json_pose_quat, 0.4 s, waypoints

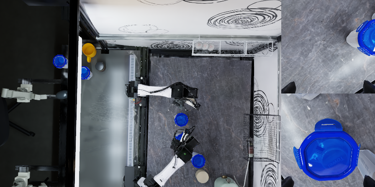R 266 -27 175, 6 6 -100, 96 -27 5, 93. L 275 260 235, 29 -21 -93, -57 -82 1, 94. Camera 23 256 2016, -1 2 -100, 100 2 -1
{"right": {"position": [0.266, -0.027, 0.175], "rotation": [0.006, -0.794, -0.606, -0.045], "gripper": 0.093}, "left": {"position": [0.275, 0.260, 0.235], "rotation": [0.059, 0.938, -0.295, 0.172], "gripper": 0.094}}

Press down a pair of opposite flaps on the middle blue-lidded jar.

{"right": {"position": [0.266, -0.026, 0.170], "rotation": [0.005, -0.793, -0.608, -0.040], "gripper": 0.095}, "left": {"position": [0.276, 0.260, 0.235], "rotation": [0.059, 0.937, -0.297, 0.174]}}
